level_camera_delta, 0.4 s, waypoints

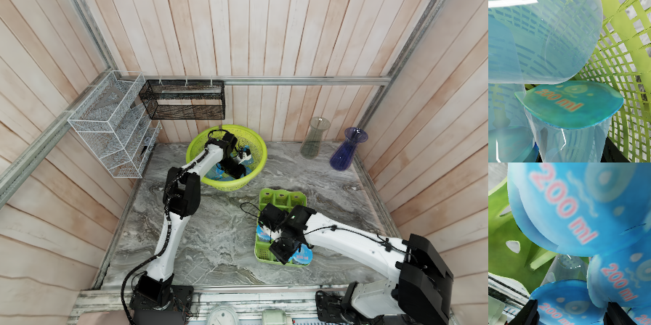R 138 720 194, 2 100 -1, 71 -1 70, 56. L -17 762 538, 44 90 2, 68 -31 -67, 45. Camera 799, 0 77 64, 100 0 0

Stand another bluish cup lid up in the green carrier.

R498489499500500501511 L496467500500500500455
